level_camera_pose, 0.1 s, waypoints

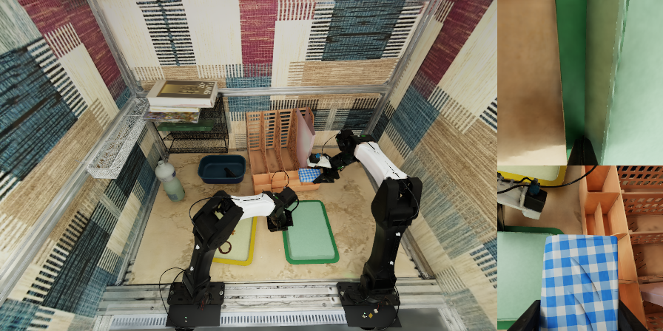R 262 708 569, -65 76 6, -2 -10 100, 59. L 129 865 400, 31 95 1, 95 -31 2, 0. Camera 882, -2 75 67, 100 3 0
R565677392435576506498490600059 L532716350531595501595469502000

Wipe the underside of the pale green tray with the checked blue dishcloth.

R564679389434575498497500600019 L531718349529596500596471501000
